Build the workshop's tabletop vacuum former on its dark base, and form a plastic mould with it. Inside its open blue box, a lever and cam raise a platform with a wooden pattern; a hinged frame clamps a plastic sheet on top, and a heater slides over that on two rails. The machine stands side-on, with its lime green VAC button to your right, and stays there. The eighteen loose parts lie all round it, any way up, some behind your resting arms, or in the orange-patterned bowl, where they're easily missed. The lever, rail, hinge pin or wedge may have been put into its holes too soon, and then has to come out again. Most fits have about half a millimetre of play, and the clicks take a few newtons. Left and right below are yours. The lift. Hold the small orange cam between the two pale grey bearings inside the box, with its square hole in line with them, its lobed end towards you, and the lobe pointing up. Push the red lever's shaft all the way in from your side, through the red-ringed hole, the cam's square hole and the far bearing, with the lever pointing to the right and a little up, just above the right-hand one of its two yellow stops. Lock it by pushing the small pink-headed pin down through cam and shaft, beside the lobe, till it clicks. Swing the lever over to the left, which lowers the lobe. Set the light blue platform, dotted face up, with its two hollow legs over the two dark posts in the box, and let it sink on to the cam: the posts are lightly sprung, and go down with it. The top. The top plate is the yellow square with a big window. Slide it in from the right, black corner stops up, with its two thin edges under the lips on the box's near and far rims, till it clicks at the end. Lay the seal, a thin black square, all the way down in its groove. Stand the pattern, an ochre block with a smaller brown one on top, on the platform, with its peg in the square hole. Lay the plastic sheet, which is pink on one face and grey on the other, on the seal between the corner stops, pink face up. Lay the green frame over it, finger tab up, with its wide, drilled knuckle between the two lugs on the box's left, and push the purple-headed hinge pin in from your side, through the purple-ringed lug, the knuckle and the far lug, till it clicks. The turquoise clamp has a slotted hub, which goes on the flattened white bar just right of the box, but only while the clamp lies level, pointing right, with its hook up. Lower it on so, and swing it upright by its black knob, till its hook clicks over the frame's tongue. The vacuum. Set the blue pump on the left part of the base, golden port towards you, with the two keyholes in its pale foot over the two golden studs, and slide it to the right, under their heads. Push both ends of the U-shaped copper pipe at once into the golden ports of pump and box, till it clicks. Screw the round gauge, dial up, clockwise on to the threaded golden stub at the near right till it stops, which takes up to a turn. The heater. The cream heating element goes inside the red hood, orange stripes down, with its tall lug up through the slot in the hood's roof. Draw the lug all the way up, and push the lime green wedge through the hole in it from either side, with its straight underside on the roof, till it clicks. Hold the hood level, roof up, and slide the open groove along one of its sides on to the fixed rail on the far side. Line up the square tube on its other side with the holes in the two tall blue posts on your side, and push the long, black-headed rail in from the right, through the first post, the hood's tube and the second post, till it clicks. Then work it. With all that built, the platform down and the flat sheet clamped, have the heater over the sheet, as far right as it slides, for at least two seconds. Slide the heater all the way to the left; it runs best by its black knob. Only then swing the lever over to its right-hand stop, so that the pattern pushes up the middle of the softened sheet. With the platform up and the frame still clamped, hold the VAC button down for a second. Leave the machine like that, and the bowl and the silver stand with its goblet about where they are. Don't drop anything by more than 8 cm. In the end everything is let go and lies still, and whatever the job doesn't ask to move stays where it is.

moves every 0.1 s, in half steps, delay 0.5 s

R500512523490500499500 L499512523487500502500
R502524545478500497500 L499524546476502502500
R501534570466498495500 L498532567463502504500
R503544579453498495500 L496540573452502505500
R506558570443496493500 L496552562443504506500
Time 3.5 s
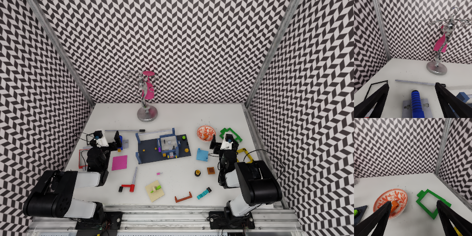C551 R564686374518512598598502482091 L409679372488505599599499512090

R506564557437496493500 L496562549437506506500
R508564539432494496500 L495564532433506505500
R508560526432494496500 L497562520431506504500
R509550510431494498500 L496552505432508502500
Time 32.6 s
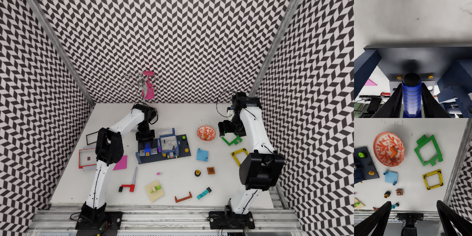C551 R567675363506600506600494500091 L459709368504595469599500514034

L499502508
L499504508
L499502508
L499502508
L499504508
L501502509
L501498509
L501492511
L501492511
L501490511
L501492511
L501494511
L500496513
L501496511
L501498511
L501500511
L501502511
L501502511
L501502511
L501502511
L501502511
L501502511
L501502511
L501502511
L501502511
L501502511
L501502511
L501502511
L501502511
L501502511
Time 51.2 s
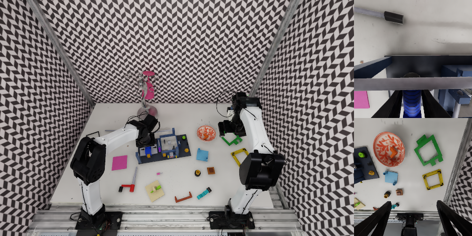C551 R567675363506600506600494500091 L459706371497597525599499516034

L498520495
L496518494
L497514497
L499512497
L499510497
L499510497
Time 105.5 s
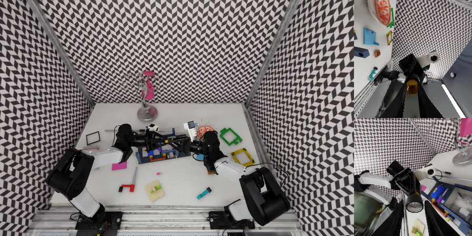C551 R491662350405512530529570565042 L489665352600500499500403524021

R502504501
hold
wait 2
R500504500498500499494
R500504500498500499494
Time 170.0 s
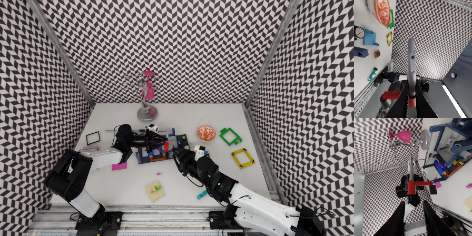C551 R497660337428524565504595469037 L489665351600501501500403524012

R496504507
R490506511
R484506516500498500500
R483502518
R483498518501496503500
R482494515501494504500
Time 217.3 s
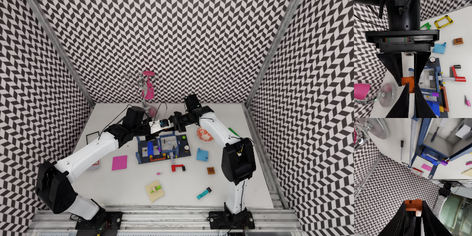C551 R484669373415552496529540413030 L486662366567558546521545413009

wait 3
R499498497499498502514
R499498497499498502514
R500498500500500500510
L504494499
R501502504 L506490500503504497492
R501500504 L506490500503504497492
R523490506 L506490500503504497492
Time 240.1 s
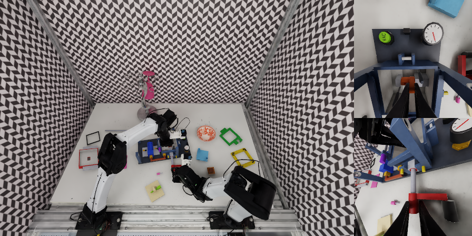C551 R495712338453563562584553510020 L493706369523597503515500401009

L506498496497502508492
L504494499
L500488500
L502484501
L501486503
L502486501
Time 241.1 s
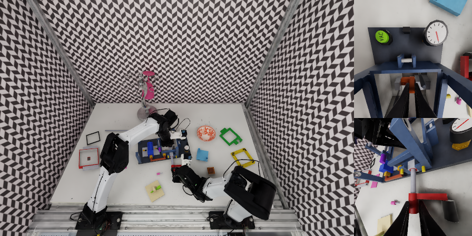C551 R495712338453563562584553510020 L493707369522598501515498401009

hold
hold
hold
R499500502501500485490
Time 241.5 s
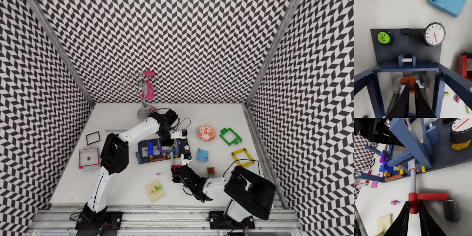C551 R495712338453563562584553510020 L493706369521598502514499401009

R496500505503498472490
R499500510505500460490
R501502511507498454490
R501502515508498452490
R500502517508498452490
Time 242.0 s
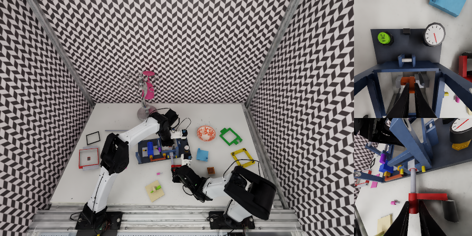C551 R495712338453563562584553510020 L493706369520598503514500401009

R499502516508496452490
R499502516508498452490
R500502513507498467490
R500502506505496480490
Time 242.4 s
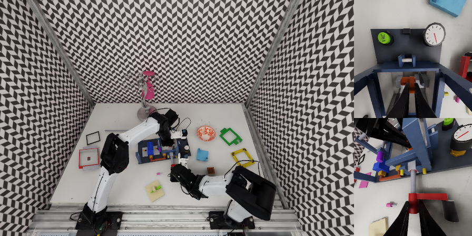C551 R494713339465569563592537510020 L493706369520598503514500401009

R500502506505496491490
R496502505504496495490
R496502505
R496502505
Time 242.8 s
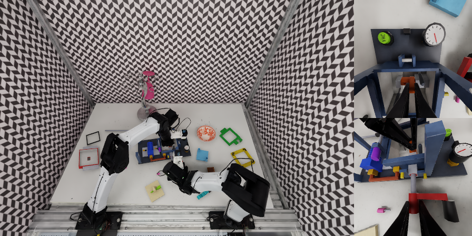C551 R494713341482574565598514511020 L493706369520598503515500401009

R496502505
R496502505
R494502504
R494502504
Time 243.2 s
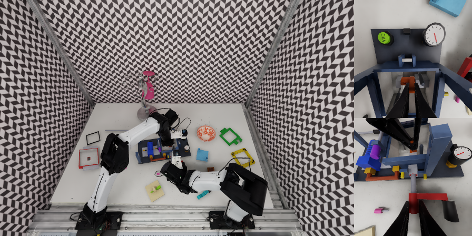C551 R494713341485574565599509512020 L493706369520598503515500401009

R494502504
R494502504
R494502504
R494502504502498488490
R496500507504500476490
R495500509505500466490
R497500509507500462490
R496498511507498462490
R498498512507498462490
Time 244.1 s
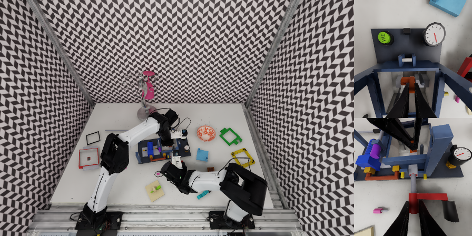C551 R494713341486574566599508513020 L493706369520598503515500401009

R497498514507498475490
R501498515505500485490
R502498511504500495490
R499498515
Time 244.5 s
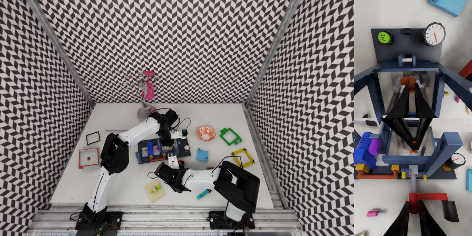C551 R494713342499574567599490512020 L493706369520598503515500401009

R496498518
R497498516
R497498516
R497498514
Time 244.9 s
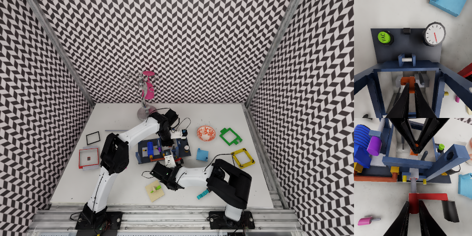C551 R494713344508573568597478512020 L493706369520598503515500401009

R497498514
R495498513
R495498513
R495500513
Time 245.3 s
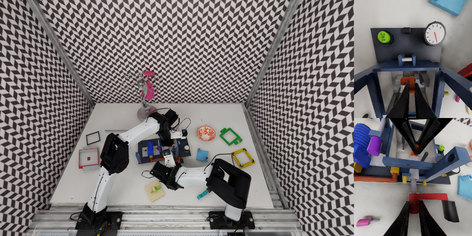C551 R494713344509572568596476513020 L493706369520598503515500401009

R496500511
R496498511
R497500509
R497500509
R497498509
R497500509
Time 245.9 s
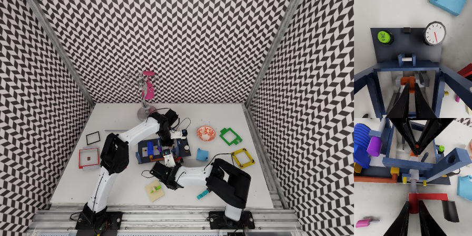C551 R494713344509572569596476513020 L493706369520598503515500401009

R497500509
R497500509
R497498509
R497500509
R497498509501500504490
R497496508
R499496508498500512490
R501496509498500518490
R500500506499500504490
R498502506502500488490
R498502506503502492490
R497504508503502503490
R496502507501502515490
R494502506499502523490
R494500506502500507490
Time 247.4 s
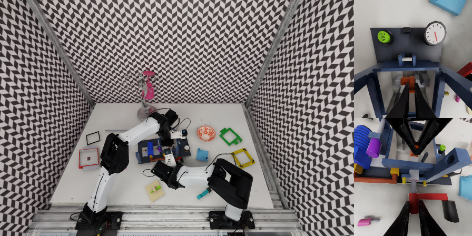C551 R494713344507573567597478514020 L493706369520598503515500401009

R492498504503500491490
R496498507502500494490
R499500508501502504490
R499500510501500511490
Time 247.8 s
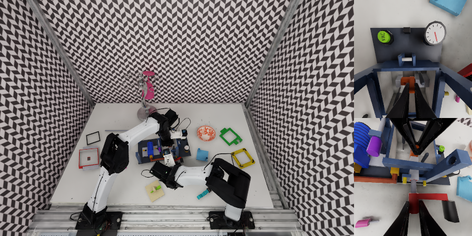C551 R494713344509573568596476514020 L493706369520598503515500401009

R497500514501500511490
R496500511501500511490
R493500508501500509490
R494498511501500509490
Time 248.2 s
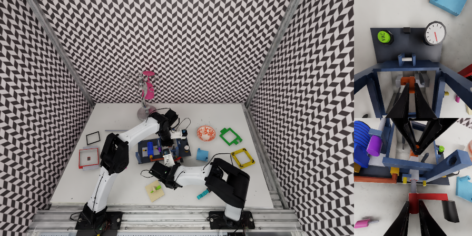C551 R494713344511573568595474513020 L493706369520598503515500401009

R495498513503502510490
R497498514503502510490
R497498514503500510490
R497498514503500510490
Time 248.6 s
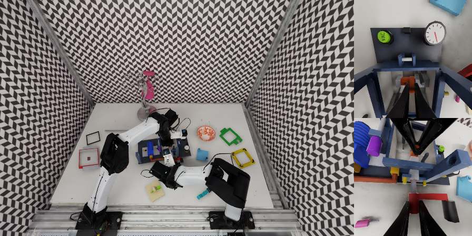C551 R494713344510573568596474514020 L493706369520598503515500401009

R495498513503500510490
R495498513503502510490
R495498513503502510490
R495498513501502509490
R495498513501502509490
R495498513503502510490
R495498513503502510490
R495498513503502510490
R495498513503502510490
R495498513503502510490
R495498513503502510490
R497498514503502510490
R496496511501500511490
R497494508498500512490
R499496508495500520490
R501498509495500526490
R500500506499500508490
R498504506504500489490
R498504506503500491490
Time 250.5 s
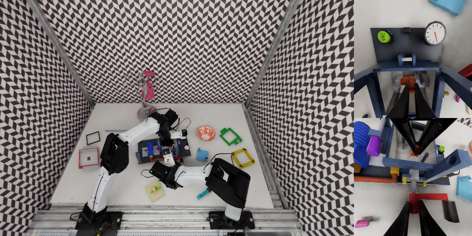C551 R494713344510573568596475514020 L493706369520598503515500401009

R500504506502502501490
R496504505500500513490
R494502504498500518490
R492500504501500504490
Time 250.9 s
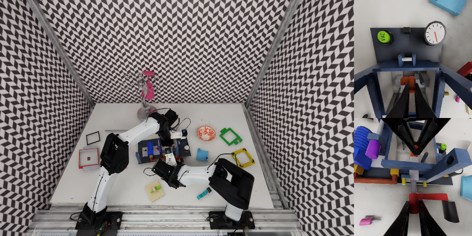C551 R494713345505575566597481514020 L493706369520598503515500401009

R491496501502498488490
R497498503502500494490
R500500506501500503490
R499500508500498506490
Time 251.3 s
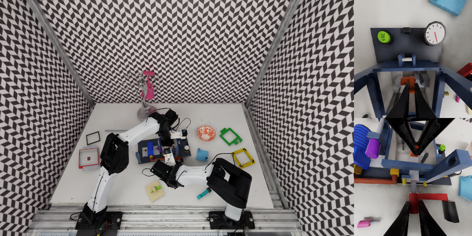C551 R494713345507574567597479513020 L493706369520598503515500401009

R499500508500498506490
R497500508500498506490
R496500505502498507490
R497500508502498507490
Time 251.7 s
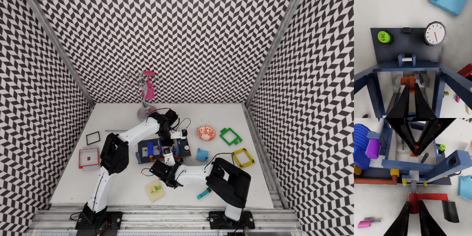C551 R494713345509574567597477513020 L493706369520598503515500401009

R499498510502498507490
R498498512502498507490
R498498512502498505490
R498498512502498505490
R498498512502498505490
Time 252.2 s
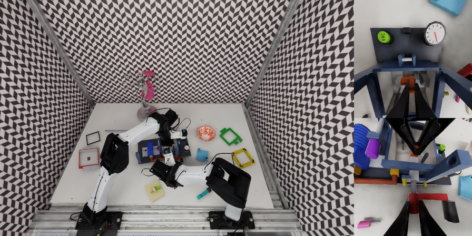C551 R494713345508574567597478513020 L493706369520598503515500401009

R498498512502498505490
R498498512502498505490
R498498512502498505490
R498498512502498505490
R498498512502498505490
R498498512502498505490
R498498512502498505490
R498498512502498505490
R498498512502498505490
R498498512502498505490
R498498512502498505490
R498498512502498505490 L499500502500500500514
R498498512502498505490 L499500502500500500509
R498498512502498505490 L499500502500500500507
L496500505
L494502506
L492502506
R501498496 L492488506
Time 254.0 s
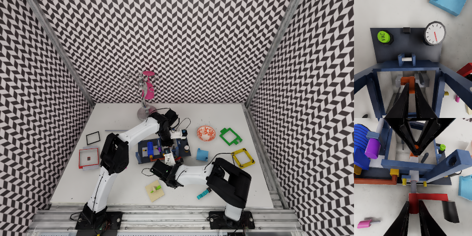C551 R494713345508574567597478513020 L493706369520598502515499401015

R501498496 L492474506
R501498496 L494456506
R501498496 L490448503
L453446503498486506500
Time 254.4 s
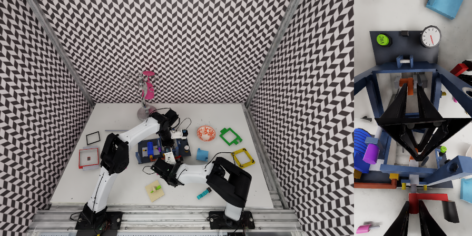C551 R494713347506574567597480513020 L494706368521598502514498401019

L417446508496472507500
L393452504495462509500
L384440507498456506500
L393438504503460503500
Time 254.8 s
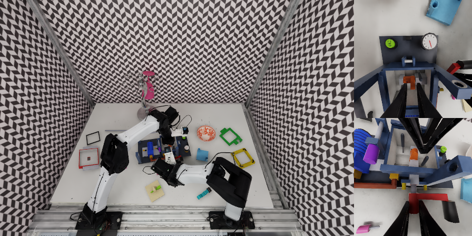C551 R494713347506574567597480513020 L495700370523597504514501401019

L402448496503460503500
L404458490502460505500
L410468492501462504500
L406468491503460503500
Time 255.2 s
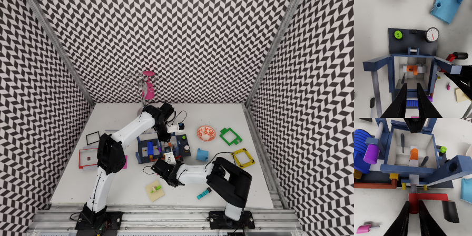C551 R494713347506574567597480513020 L487694371522598504524499403019

L403468486503458503500
L410470484503462503500
L412468485506460502500
L409474482506458502500
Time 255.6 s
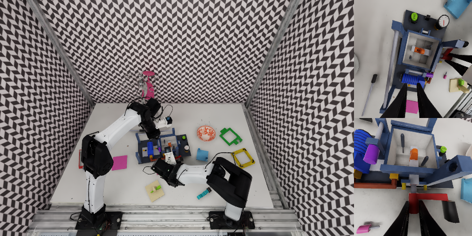C551 R494713347506574567597480513020 L473686371520598508542499409019

L416482480505462504500
L415480477505460504500
L414482473508458503500
L422486473506462502500
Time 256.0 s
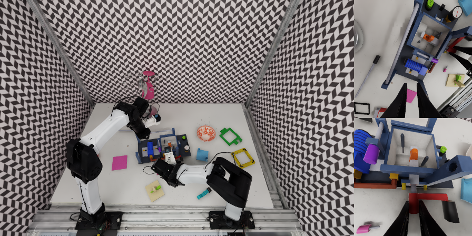C551 R494713347506574567597480513020 L460682368518598511558498418019

L420488468508458503500
L421490466508458503500
L427498467505462504500
L431496468505464504500
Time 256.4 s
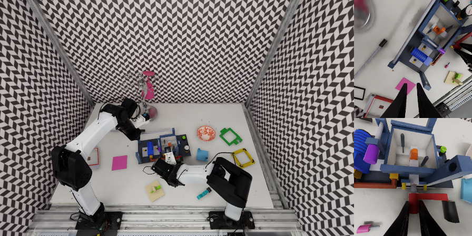C551 R494713347506574567597480513020 L449679365516598514571498430019

L439500473505466504500
L445504470505468504500
L450502474505472504500
L463500483505478504500
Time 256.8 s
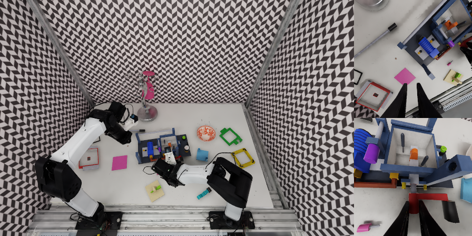C551 R494713347506574567597480514020 L438678359513598517583499444019

L466502488505482504500
L470506488505484504500
L467506485505484504500
L469504485505484504500
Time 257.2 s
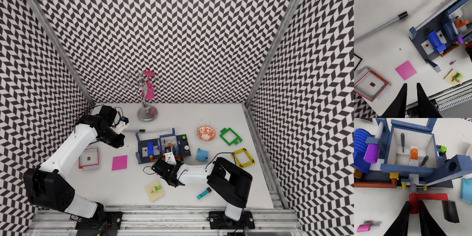C551 R494713347506574567597480514020 L430678354511597519590498457019

L470502488505484504500
L470504488504484506500
L472504488504486506500
L475504492504488506500
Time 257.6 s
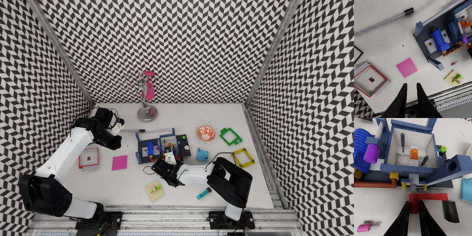C551 R494713347506574567597480514020 L427678352510597521593498463019

L479502495504490506500
L482502498502492505500
L482504496502492505500
L482502496502494505500
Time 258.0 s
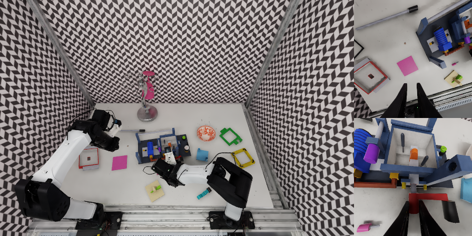C551 R494713347506574567597480514020 L425678350509597522595498468019

L484502497502494505500
L486502497503494503500
L492502499
L496500501
